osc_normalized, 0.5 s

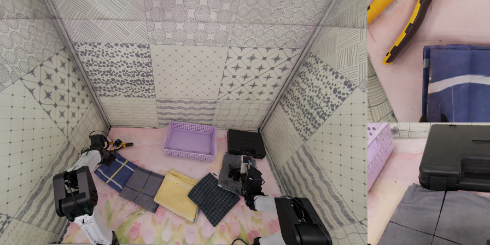R 391 -301 88, 92 0 -39, -1 -100 -2, 92. L 439 461 70, 44 17 -88, -44 -82 -38, 9. Camera -47 36 888, 70 -2 -72, 0 -100 3

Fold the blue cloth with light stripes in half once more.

[0.000, 0.000, 0.000, 0.000, 0.000, 0.000, -1.00, 0.007, -0.015, -0.019, -0.007, 0.009, -0.015, 0.92]
